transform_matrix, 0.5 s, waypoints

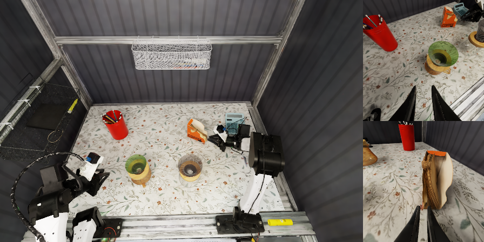R 410 -229 65, 42 85 -33, 90 -43 3, 14. L 167 257 202, 66 -40 -64, -51 -86 0, 28. Camera -127 -57 884, 63 -1 -77, -3 -100 -1
right matrix: 0.115 0.901 0.419 0.410 0.306 -0.433 0.848 -0.229 0.945 0.030 -0.325 0.065; gripper: 0.014
left matrix: 0.549 -0.510 0.663 0.167 -0.321 -0.860 -0.396 0.257 0.772 0.005 -0.636 0.202; gripper: 0.028

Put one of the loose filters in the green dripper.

right matrix: 0.108 0.902 0.419 0.421 0.318 -0.430 0.845 -0.210 0.942 0.042 -0.333 0.058
left matrix: 0.548 -0.507 0.665 0.167 -0.322 -0.862 -0.392 0.257 0.772 0.001 -0.636 0.203; gripper: 0.027
